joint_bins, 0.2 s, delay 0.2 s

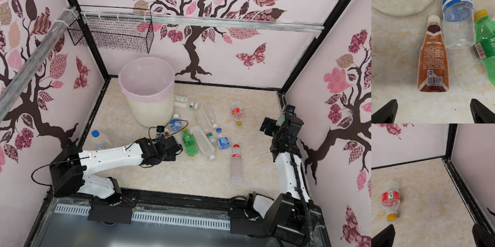R joints -15 64 41 -7 -1 0, 349 -397 208, 84 -22 -49, -25 -97 0, 89. L joints -58 77 49 -44 -26 -56, 208 114 105, 52 2 -85, 5 -100 1, 86. Camera -156 -14 935, 54 3 -84, 9 -100 2

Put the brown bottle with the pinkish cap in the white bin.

128 128 128 128 128 128 255 132 137 117 151 130 133 249
